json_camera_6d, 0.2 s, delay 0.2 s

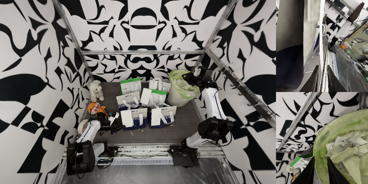R 381 -123 797, -25 -36 90, 75 52 42, 31. L -107 251 728, 98 4 21, 19 31 -93, 23. Camera 893, 1 -63 -78
{"right": {"position": [0.381, -0.123, 0.797], "rotation": [0.615, -0.775, -0.143, 0.748, 0.517, 0.415], "gripper": 0.031}, "left": {"position": [-0.107, 0.251, 0.728], "rotation": [0.105, -0.949, -0.298, 0.186, 0.313, -0.931], "gripper": 0.023}}

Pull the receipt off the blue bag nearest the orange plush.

{"right": {"position": [0.381, -0.123, 0.797], "rotation": [0.615, -0.775, -0.143, 0.748, 0.517, 0.415], "gripper": 0.032}, "left": {"position": [-0.107, 0.254, 0.728], "rotation": [0.105, -0.950, -0.294, 0.185, 0.309, -0.933], "gripper": 0.000}}
